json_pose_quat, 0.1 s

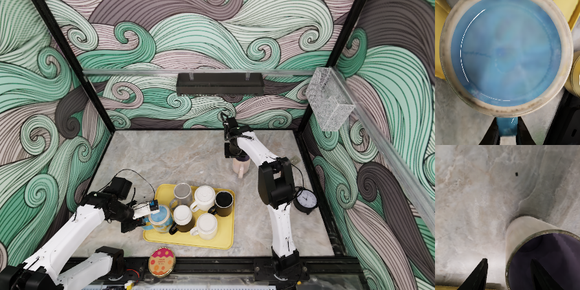R 466 -150 112, 31 -1 -95, 0 -100 1, 48. L 153 228 93, 9 -31 -95, -95 -32 2, 18. Camera -133 -67 898, 65 0 -76, 0 -100 0
{"right": {"position": [0.466, -0.150, 0.112], "rotation": [0.005, 0.987, -0.001, 0.159], "gripper": 0.048}, "left": {"position": [0.153, 0.228, 0.093], "rotation": [0.102, 0.802, -0.575, 0.128], "gripper": 0.018}}

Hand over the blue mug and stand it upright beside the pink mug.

{"right": {"position": [0.464, -0.150, 0.131], "rotation": [0.005, 0.988, -0.001, 0.153]}, "left": {"position": [0.144, 0.237, 0.118], "rotation": [0.116, 0.799, -0.579, 0.109], "gripper": 0.000}}
